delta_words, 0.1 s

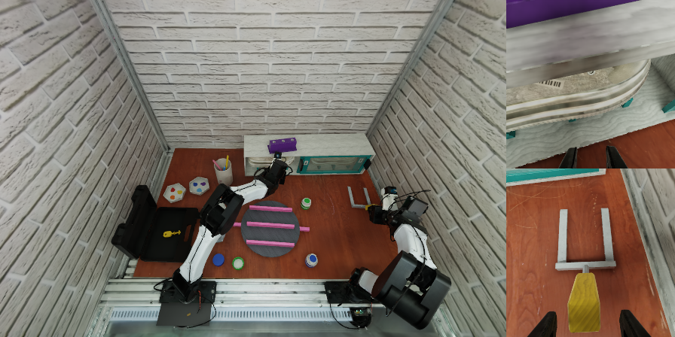R 515 770 397, 10 71 69, 99 -1 -14, 48. L 115 800 634, 20 52 83, 97 0 -24, 24. Camera 879, 0 78 63, 100 0 0

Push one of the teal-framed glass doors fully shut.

R left 4 up 24 near 10 ccw 1 tipleft 1 close 10 L left 46 up 20 tipnear 1 ccw 6 tipright 1 close 1
